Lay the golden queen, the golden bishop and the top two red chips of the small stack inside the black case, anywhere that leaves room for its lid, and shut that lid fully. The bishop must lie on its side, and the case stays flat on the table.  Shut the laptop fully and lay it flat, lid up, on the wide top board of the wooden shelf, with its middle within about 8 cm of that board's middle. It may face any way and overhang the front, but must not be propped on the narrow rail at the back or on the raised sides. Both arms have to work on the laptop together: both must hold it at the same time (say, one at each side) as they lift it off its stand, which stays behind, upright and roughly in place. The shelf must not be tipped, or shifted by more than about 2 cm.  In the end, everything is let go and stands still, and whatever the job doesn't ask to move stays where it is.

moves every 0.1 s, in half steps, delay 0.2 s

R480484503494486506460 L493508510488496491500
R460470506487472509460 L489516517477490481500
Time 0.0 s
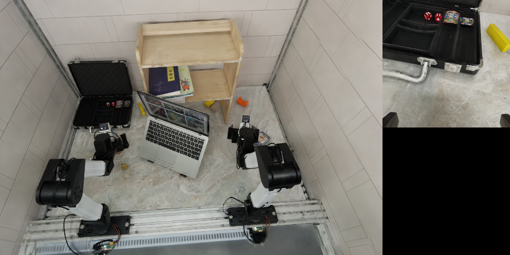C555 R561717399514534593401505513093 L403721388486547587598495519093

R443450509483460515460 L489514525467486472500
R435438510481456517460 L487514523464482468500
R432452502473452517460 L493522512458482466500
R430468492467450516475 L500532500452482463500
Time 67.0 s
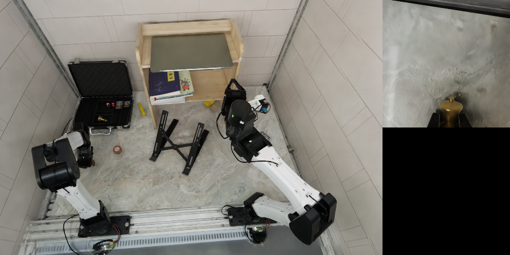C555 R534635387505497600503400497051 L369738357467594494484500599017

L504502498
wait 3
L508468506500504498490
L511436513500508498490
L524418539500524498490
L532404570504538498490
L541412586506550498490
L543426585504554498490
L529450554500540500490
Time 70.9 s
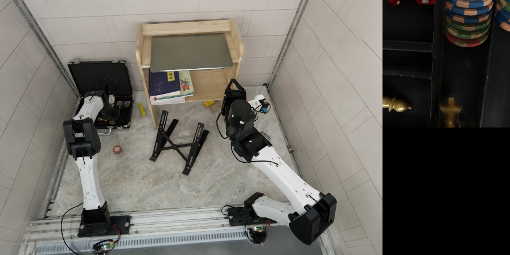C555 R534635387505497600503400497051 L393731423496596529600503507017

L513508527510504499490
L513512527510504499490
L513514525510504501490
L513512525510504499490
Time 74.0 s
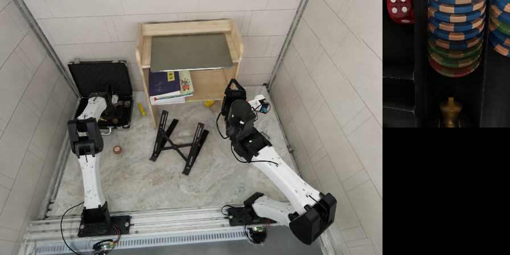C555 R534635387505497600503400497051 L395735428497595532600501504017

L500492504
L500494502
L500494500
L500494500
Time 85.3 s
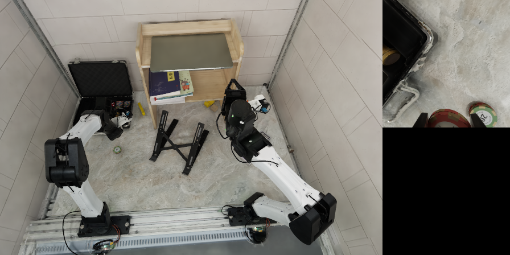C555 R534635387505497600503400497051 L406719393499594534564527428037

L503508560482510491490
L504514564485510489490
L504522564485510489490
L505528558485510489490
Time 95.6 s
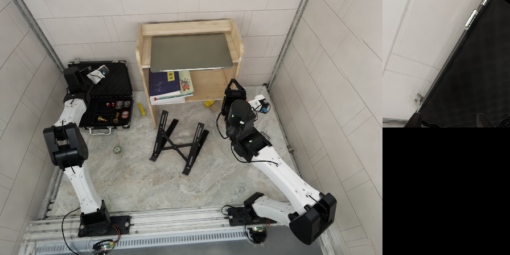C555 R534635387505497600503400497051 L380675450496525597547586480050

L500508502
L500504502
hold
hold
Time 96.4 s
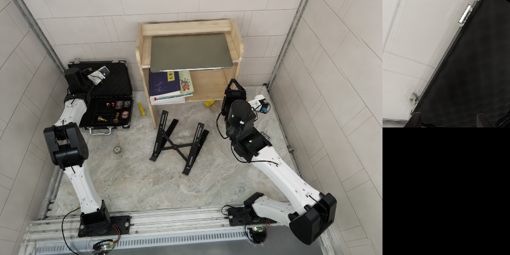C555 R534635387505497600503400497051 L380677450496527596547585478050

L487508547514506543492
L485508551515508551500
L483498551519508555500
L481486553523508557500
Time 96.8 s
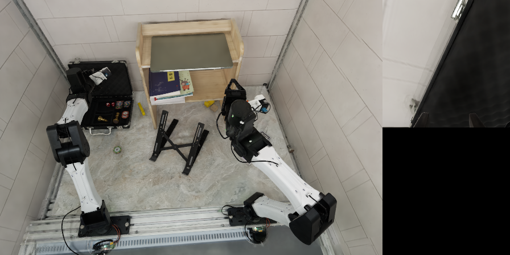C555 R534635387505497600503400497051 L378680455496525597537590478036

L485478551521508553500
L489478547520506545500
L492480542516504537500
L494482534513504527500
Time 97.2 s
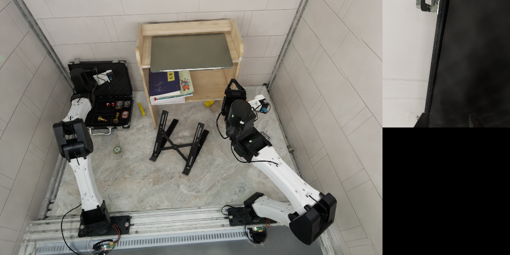C555 R534635387505497600503400497051 L376683464496518598515597483036

L496486528509502519500
L499488522505502512500
L501494518502502508500
L499502518500500506500
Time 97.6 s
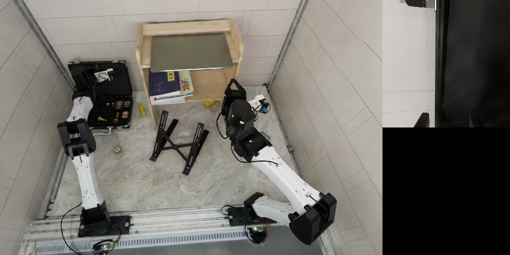C555 R534635387505497600503400497051 L375682469496512599504599488036

L499508518
L499514518
L499514510
L502512504
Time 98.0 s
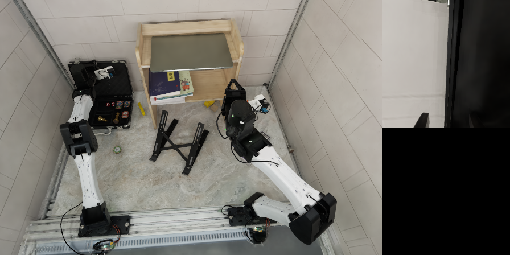C555 R534635387505497600503400497051 L374680472496509599502600491036

L502510502
L502510502
L502510502
L502508502
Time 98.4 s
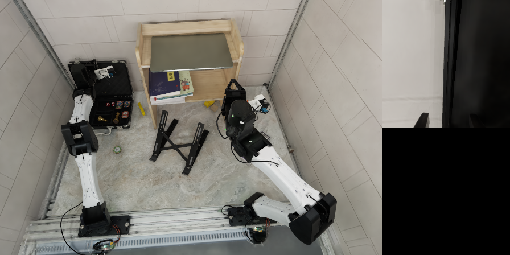C555 R534635387505497600503400497051 L374681474496510599502599490036

L502508502
L502508502
L502506502
L502506502
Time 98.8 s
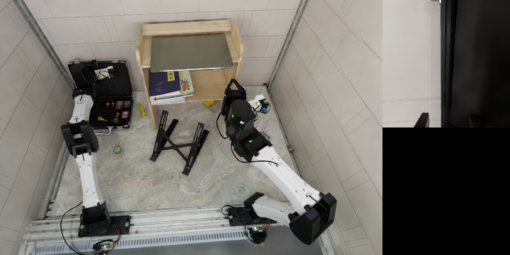C555 R534635387505497600503400497051 L374681474496511599500599489036

L502506500
L502506500
L502506500
L502506500
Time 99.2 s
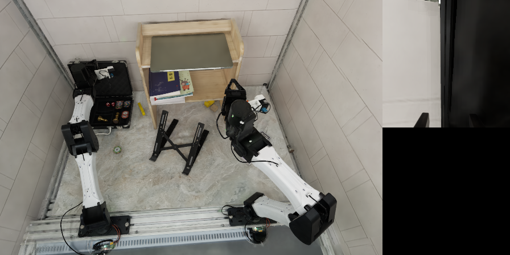C555 R534635387505497600503400497051 L374681474496511599500599489036

L502506500
L502506500
L500506500
L500506500
L502506500
L500506500
L500506500
L500504500
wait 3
L498500500500500500495
L500498500500500500495
L500496500500500500494
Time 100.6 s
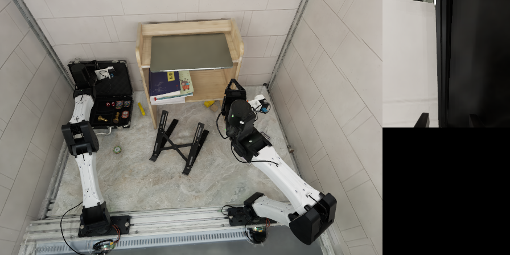C555 R534635387505497600503400497051 L374681474496511599500599489035

L500494500502500500494
L500492500502500500494
L500490500502500500494
L500486470508500500494
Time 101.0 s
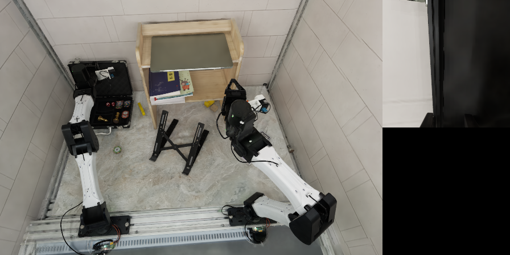C555 R534635387505497600503400497051 L374682474496512599500599488026

L501482440514500501494
L501484440510502501494
L502486432510502501494
L502496428512504499494
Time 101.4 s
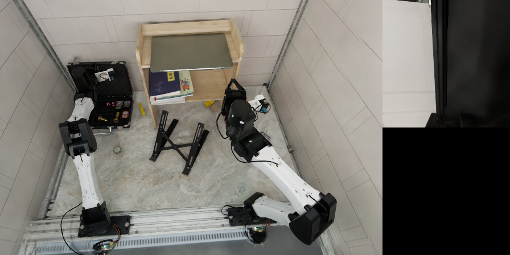C555 R534635387505497600503400497051 L375681469494506600499600494018

L504498436508504498494
L503502438506506498495
L505510444506506498495
L505514438504506496495
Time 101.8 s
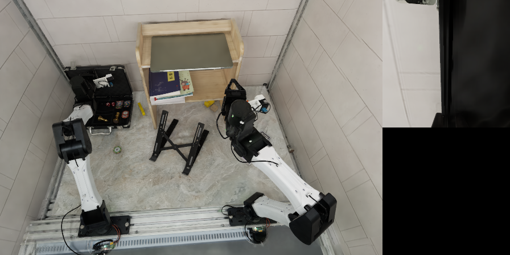C555 R534635387505497600503400497051 L375679459493498600498600502010

L504514456498508496500
L504516464496508498500
L504516466494506500500
L504518464494506500500
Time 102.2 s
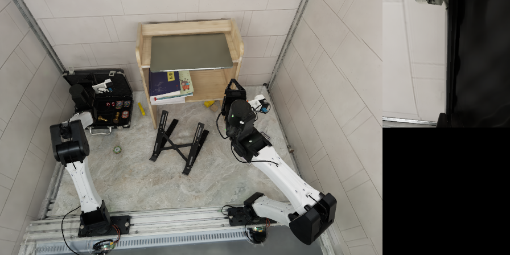C555 R534635387505497600503400497051 L375679452493491599499600509004

L504516468492506502507
L504516472492506502500
L503516474492506502500
L503514476492506500500
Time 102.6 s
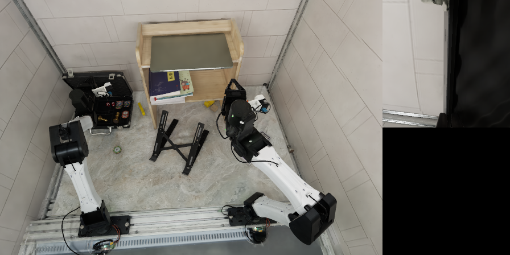C555 R534635387505497600503400497051 L376680447493488599499599512004

L503514476492506500500
L503514480490506499500
L503512486490506499500
L503510490490506501500
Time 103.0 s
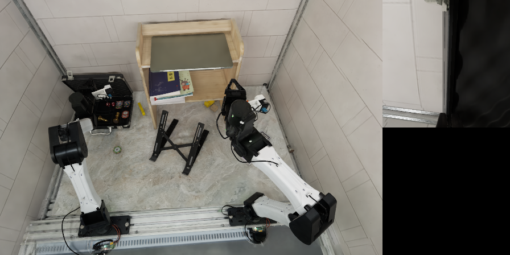C555 R534635387505497600503400497051 L376681445494487599499599513004

L502510492490506501500
L502508492490506499500
L502508492490506499500
L502508494490504499500
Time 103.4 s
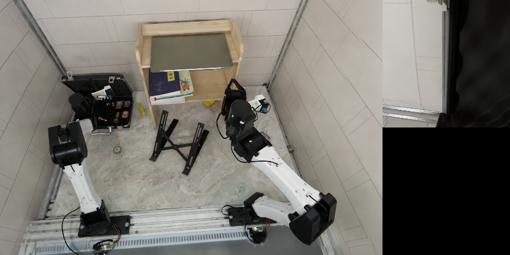C555 R534635387505497600503400497051 L376681444494487599499599513004

L502508496492504500500
L502506498494502500500
L502506500
L502506500
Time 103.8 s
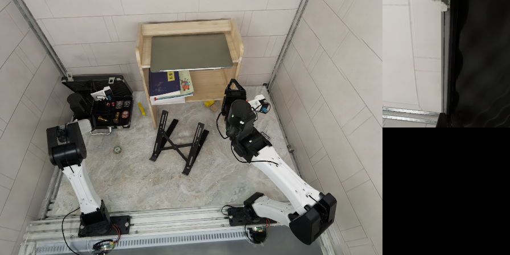C555 R534635387505497600503400497051 L376682443496490599499599510005

L502506500
L502504500
L500504502
L500504502
L500504502
L500504502
L498504500
L498504500
L498504500
L500504502
L500504500
hold
L498504500
L498504500
hold
L501512482494500500540
L500522462488500499540
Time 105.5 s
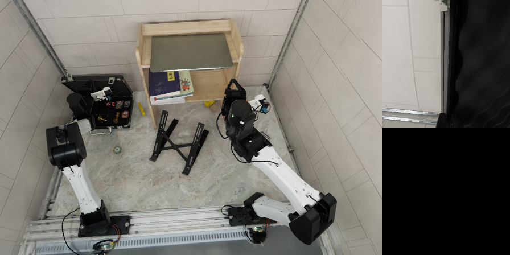C555 R534635387505497600503400497051 L376682443496491600499600509005

L501526440486500501529
L504514432488500503507
L501506446494500504500
L501512452494500504500
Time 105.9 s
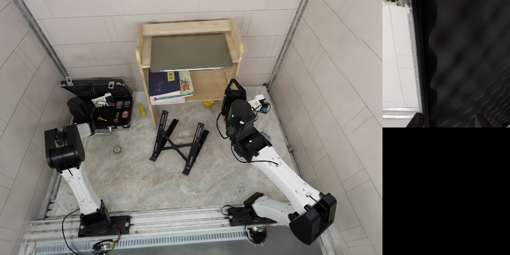C555 R534635387505497600503400497051 L376690436496502600501600498048

L501522454492500504500
L499528454490500503500
L498540458488500503500
L498550464486500503500
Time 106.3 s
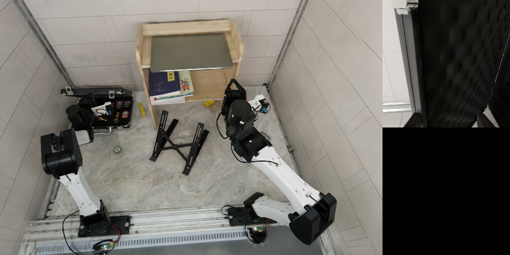C555 R534635387505497600503400497051 L377696428496510599502600490050

L498546470488500503500
L495538476494500506500
L493526486502500508500
L488498499511500511500
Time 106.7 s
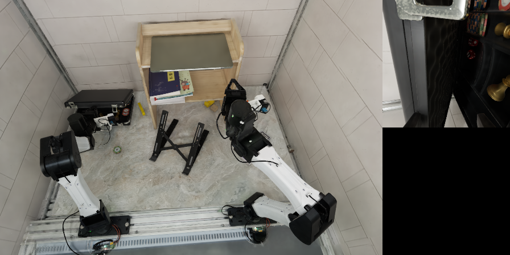C555 R534635387505497600503400497051 L378712418497528596504596472050

L484494505515500511500
L482492507519498511500
L480482495521498511500
L481472483525498513500
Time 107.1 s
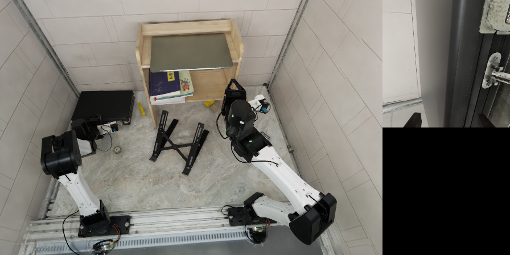C555 R534635387505497600503400497051 L380722414499537593505593463050

L479442477529498514500
L480430471529498514500
L480402469531498514500
L482380469533498514500
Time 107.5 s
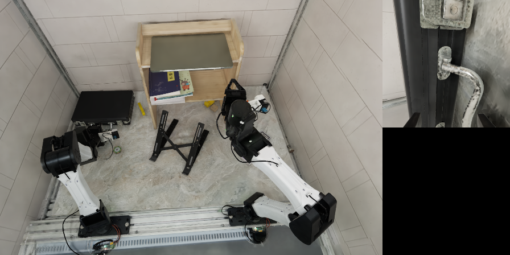C555 R534635387505497600503400497051 L380731407499541591505591460050

L482356463533498516500
L482346455531498516500
L483372473529500514500
L484406495525500511500
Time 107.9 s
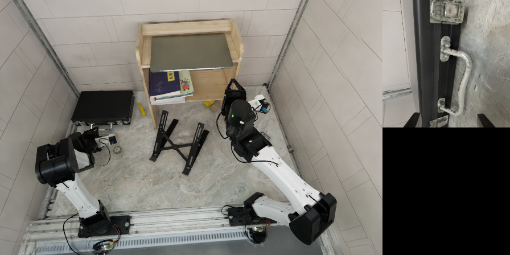C555 R534635387505497600503400497051 L380724396499539592505592461050

L487442511519500511500
L487452513517500511500
L485444517521498511500
L485440519523498511500
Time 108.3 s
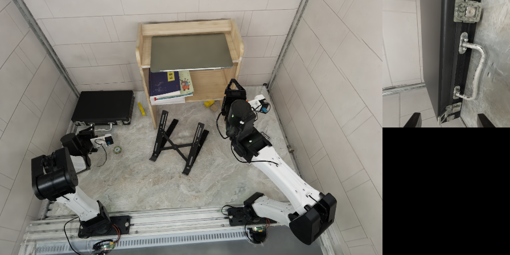C555 R534635387505497600503400497051 L380717392499536593505593464050

L485440519523498511500
L485442517521498511500
L487448515520498509500
L489456513516498509500
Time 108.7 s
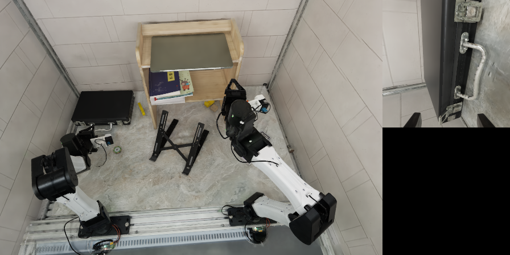C555 R534635387505497600503400497051 L379716392498535594504594465050

L493466512512500507500
L496482506506500504500
L498494502
hold
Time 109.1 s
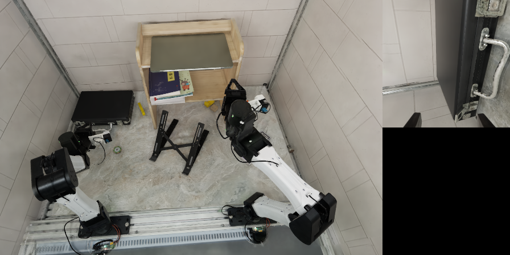C555 R534635387505497600503400497051 L378710394497528596500596472050

L500504498
L500504498
L500504498
L500504498
L500506498
L500506498
L500506498
L502506498
L502504500
L502506500
L502504500
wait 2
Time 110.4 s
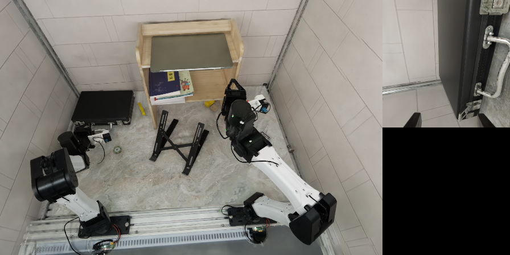C555 R534635387505497600503400497051 L378710394497528596500596472050

hold
hold
L500508506486500499480
L501516514470500498480
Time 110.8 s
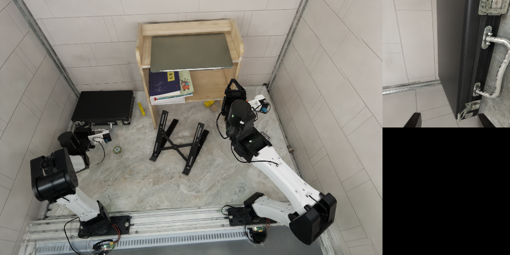C555 R534635387505497600503400497051 L378710394497528596500596472050

L501520520458500498489
L501528516450498499500
L504548508442498497500
L504562500436498496500
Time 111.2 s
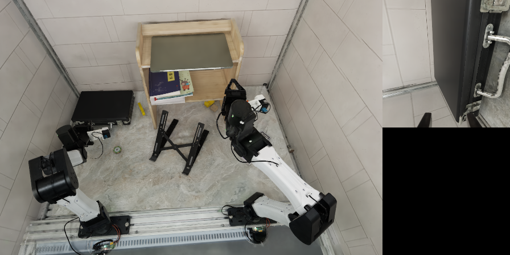C555 R534635387505497600503400497051 L377709398497537593500593463031

L504568498432498496500
L504578496430498496500
L507586490428498494500
L507584486428498494500
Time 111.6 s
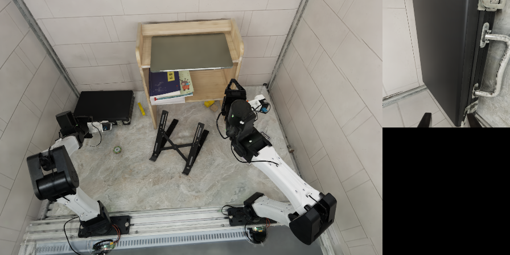C555 R534635387505497600503400497051 L376708402497554584499584446031

L509578484428498496500
L509574484430498496500
L509576478430498496500
L509578474432498496500
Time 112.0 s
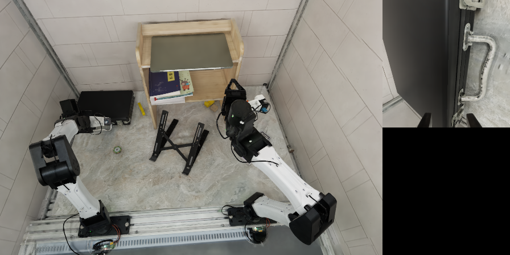C555 R534635387505497600503400497051 L376714407498577563500563423031

L508572466442498497500
L510566462452500497500
L510560462458500498500
L508554472464500498500
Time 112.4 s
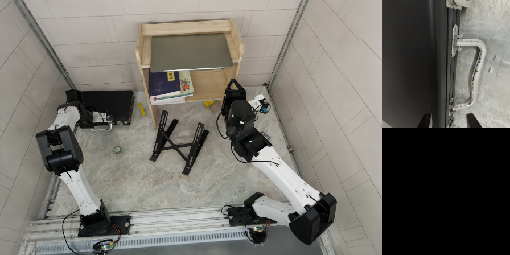C555 R534635387505497600503400497051 L376720409498590544501544410031

L507550480468500498500
L509550478468500498500
L509550480470500498500
L509544478474500499500
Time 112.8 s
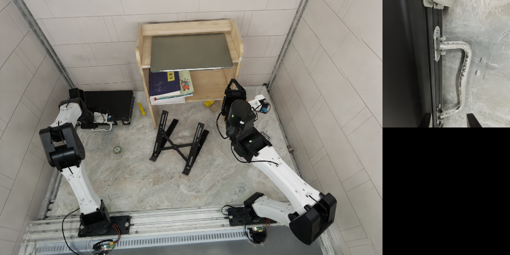C555 R534635387505497600503400497051 L376723408498595533501533405031

L507538478478500499500
L507532476482500497500
L507528482486500497500
L507530484486500497500
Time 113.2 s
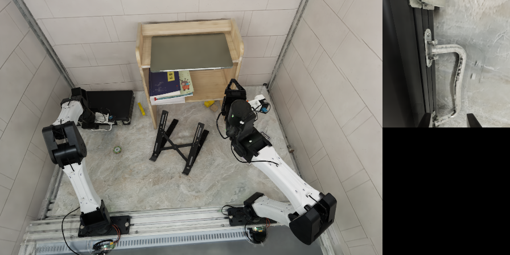C555 R534635387505497600503400497051 L376726407498596527501527404031

L507528484488500499500
L505526486490500499500
L505516490492500500500
L502510492
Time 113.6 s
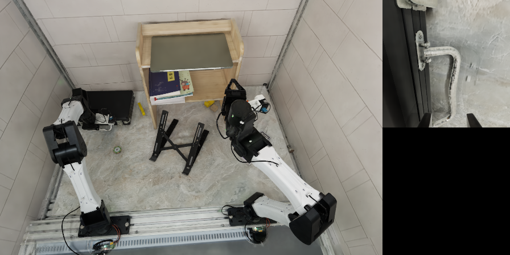C555 R534635387505497600503400497051 L377727406499597524501524403031

L502508494
hold
hold
hold
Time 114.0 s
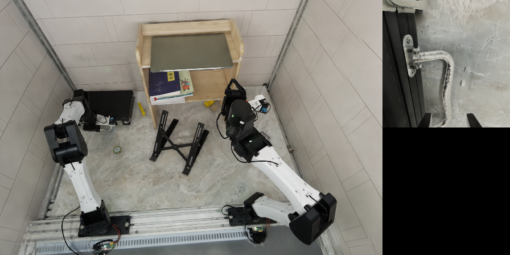C555 R534635387505497600503400497051 L377729405499598521501521402031

L500518506502498500494
L499538510502498500494
L500540508
L500542508
L497536510
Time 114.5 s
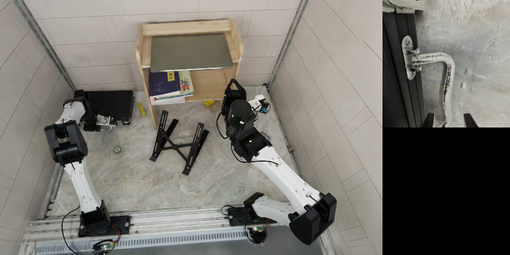C555 R534635387505497600503400497051 L377731406499598521501521402025

L498526508
L498522504
L500516494
L499512486
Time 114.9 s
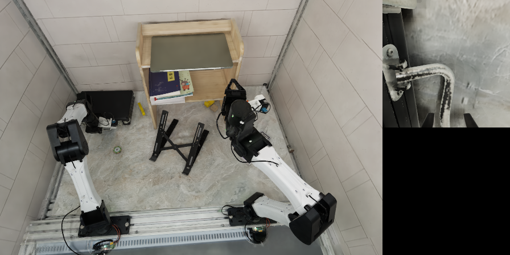C555 R534635387505497600503400497051 L377736406499598520502520402025

L499504482
L499502478
L501502478
L502502472
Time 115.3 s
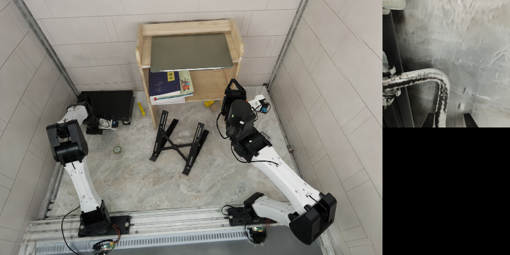C555 R534635387505497600503400497051 L377737406498598522501522402025

L502502466
L502502464494502498500
L502502464492502498500
L502502464490502497500
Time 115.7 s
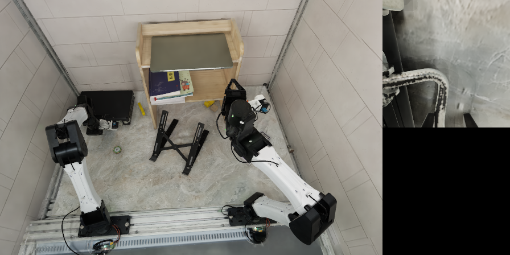C555 R534635387505497600503400497051 L378737405497597525501525403025

L502502464490502497500
L502502464490502497500
L502502464490500497500
L502502464490500495500
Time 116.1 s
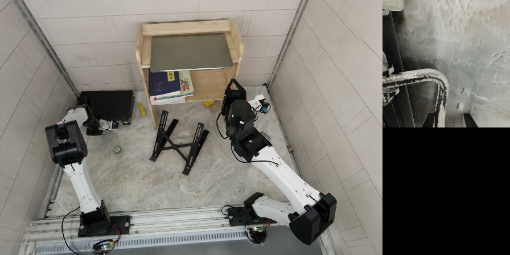C555 R534635387505497600503400497051 L378737405497597526501526403025

L502502468488500495500
L502502472490502497500
L501502476490502497500
L499504478490500497500
